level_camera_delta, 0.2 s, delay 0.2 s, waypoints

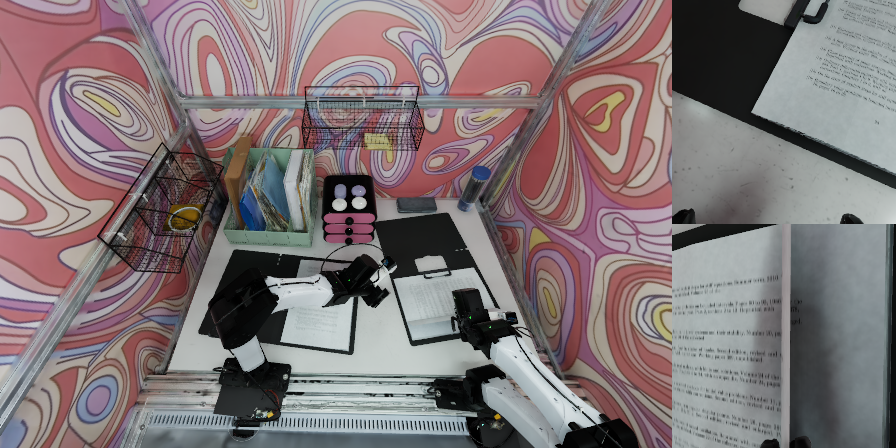R 385 842 315, 34 80 50, 13 48 -87, 3. L 123 806 405, 62 69 38, 52 0 -85, 62. Camera 891, -2 77 63, 100 2 0

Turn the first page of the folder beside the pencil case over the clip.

R500480510500500500498 L500501500500500500501
